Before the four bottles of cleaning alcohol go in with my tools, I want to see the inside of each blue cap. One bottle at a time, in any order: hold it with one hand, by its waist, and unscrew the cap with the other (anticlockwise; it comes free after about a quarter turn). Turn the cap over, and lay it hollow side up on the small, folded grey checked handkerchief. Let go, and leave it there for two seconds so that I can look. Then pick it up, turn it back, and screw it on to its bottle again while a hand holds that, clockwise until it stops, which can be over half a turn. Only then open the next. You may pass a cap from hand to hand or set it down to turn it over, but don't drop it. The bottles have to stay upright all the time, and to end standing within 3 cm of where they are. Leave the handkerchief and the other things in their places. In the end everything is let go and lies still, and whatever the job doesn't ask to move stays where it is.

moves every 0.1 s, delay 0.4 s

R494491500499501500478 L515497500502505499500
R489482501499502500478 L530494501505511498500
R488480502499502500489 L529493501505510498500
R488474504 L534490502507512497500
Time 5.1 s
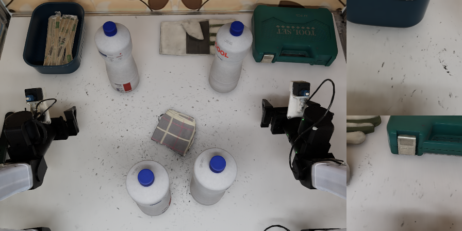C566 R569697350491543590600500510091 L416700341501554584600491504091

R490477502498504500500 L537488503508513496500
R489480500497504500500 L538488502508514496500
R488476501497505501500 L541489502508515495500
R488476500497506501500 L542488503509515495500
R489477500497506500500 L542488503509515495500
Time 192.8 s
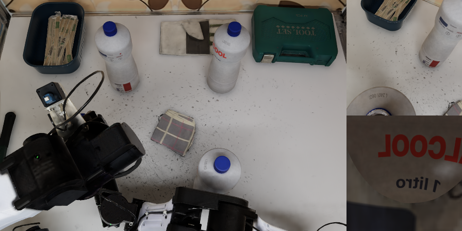C566 R446681315463486592593493537077 L453640311475560576589483543030

R494500496500496504490 L496502507499499507490
R494500496500496504490 L495502508499499507490
R494501496499496503490 L495502508500499507490
R494501496499496503490 L494503507500499508490
R494501496499496503490 L491503506500498510490
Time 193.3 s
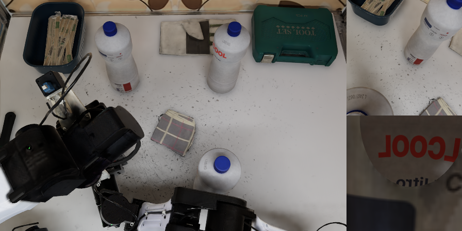C566 R447681315463485592593493536077 L458639314482564574587476542030

R494501496499497502490 L489503505501498511490
R494501496500497502490 L487503504501497512490
R495501495 L486504504501497513490
R496501495 L485504504501497513490
R496501495 L484504503501497513490
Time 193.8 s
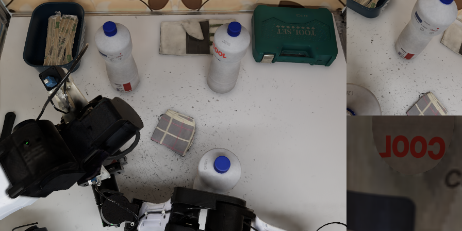C566 R446681315463484592593495537077 L460639315487566574586471541030

R496500496 L484503503502497512490
R497501496 L485501502503497511490
R497501495 L488500502503497509490
R497501496 L491500502502497506490
R497500496 L495500501501498504490
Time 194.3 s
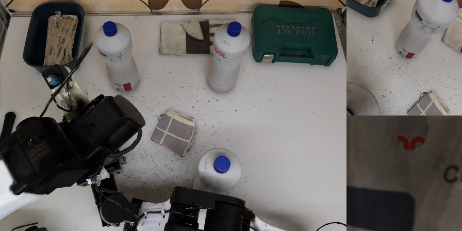C566 R446681315463484591593496537077 L460640315485567573587475541030

R498501496 L498500501
R498501496
R498501496
R498501496
R498501497
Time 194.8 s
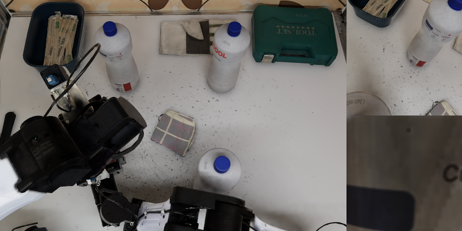C566 R446681315462484591593496538077 L457640316478564574588481543030

R498501497
R499501497
R499501497
R499501497
R499501497
R499501497
R499501497
R499501497
R500501497
R499500497499499500514
R500501497499499500514
R500501498500500499511
R505502505501503494500
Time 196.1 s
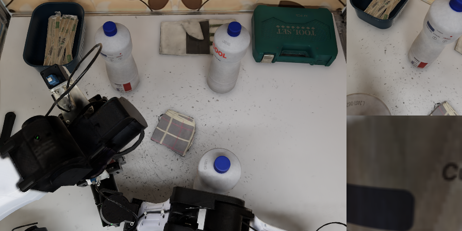C566 R445681315462484591592496538077 L457640316477564574588482543030

R507504510501505492500
R507505510501505492500
R512505497499505492500 L510498505498501491490
R516504484497504493500 L519496510495502483490
R520500470495504495500 L525493514494503477490
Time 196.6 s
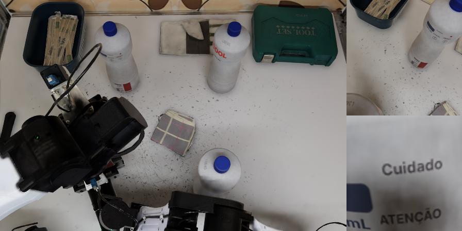C566 R443680311458482589590503543090 L457640316477564574588482543030

R520487459495503500500 L529492514494505474490
R518474470496504505500 L525494509495506480490
R525463482494504509500 L526493508495507479490
R533459490492504510500 L527491508494507477490
R530463497493505509500 L522491507496505482490
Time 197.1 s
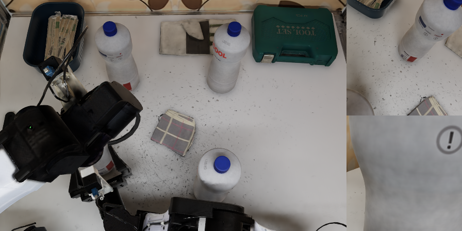C566 R447689302454492588589489545090 L460639320488570570583468546030

R529457500492502511500 L522489506497506482490
R529459500491499511500 L522489506496506480490
R531463501492498509500 L519489506497504481490
R529455504491497512500 L519487507497504480490
R528455508491495511500 L521487505497505479490
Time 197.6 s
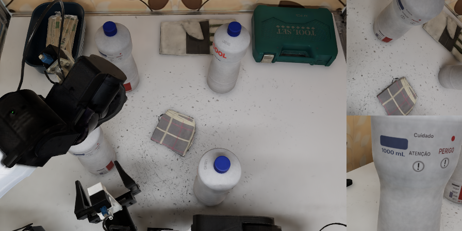C566 R453679295452496587587496548090 L466637323507576565576453545030

R530457510491494510500 L520485507497504478490
R531455514491493511500 L520484506497505478490
R531457517491493511500 L520483506497505478490
R531459517491492510500 L520482505498505478490
R523470513493494508500 L517484504499504483490
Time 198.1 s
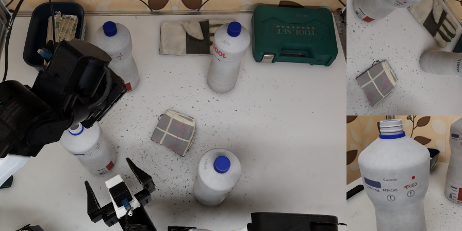C566 R463666293443502582582508557090 L469636325525576560565441548030

R523471514493493508500 L517484504499505483490
R523472516493492508500 L516484504499504482490
R529465520493491510500 L516483506499504480490
R524467515495494510500 L515485504500504483490
R523467514495492510500 L515487503499504483490
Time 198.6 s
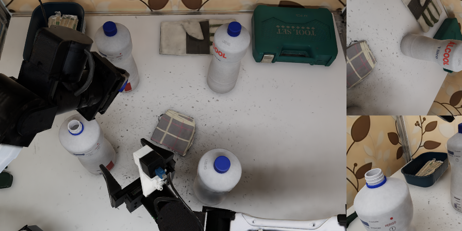C566 R471652297433504574573522565090 L473633326541573555553432551030

R522470517495490510500 L514488502498505482490
R526465522495489511500 L513487503498505480490
R528458525495488515500 L514485503498505478490
R524455522496486516500 L515482501498505477490
R519456517497486515500 L514480500499505479490
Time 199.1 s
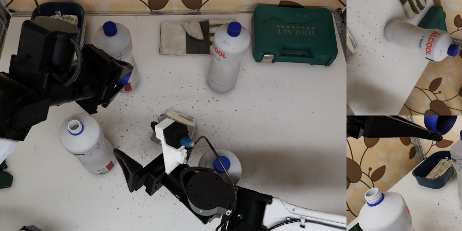C566 R478645303425506566564533570090 L475631328553567552542426553030

R515456514499487515500 L513478499500505480490
R512458511500488515500 L512478498501505482490
R511459511502490514500 L510480497502505484490
R510462512503493513500 L508481496503504486490
R507466508504496510500 L507482496504504489490
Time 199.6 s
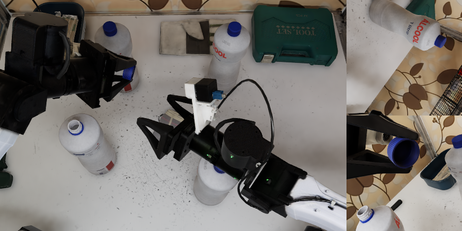C566 R487639316417505556551547572090 L477630331566558547526423558030

R506466508505497510500 L506482496504503490490
R506466509506499510500 L505482496504503491490
R507467513506500510500 L504485496504503492490
R507467513506501509500 L504485496504503492490
R507466513507501509500 L504485496504503492490
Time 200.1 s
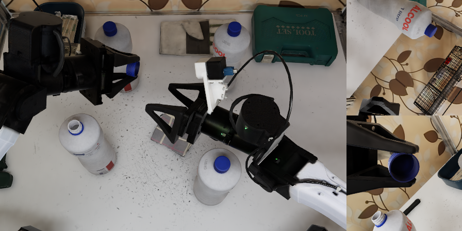C566 R489634319410502544537556574090 L480629331574550544516422561030

R507465513508502509500 L503485496504503492490
R508467512508503509500 L503485495504503493490
R508469509508503508500 L503485495505503494490
R509470508508504507500 L503486494505503495490
R509470507508505507500 L502487495505503496490
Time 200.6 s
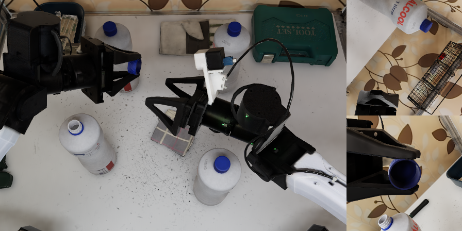C566 R488633321408499539531559574090 L480628332577546544512422562030

R509471508508505507500 L501488496505502497490
R509471508508505506500 L501492498503501498490
R508474506507505506500 L501497499
R505481503505504504500
R504490501503503502500 L500503500
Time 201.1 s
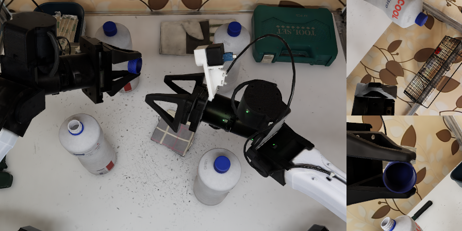C566 R488632322407498537529560575090 L481626331580542543510420560030

R503494500 L500502500
R502496499
R502497499
hold
hold
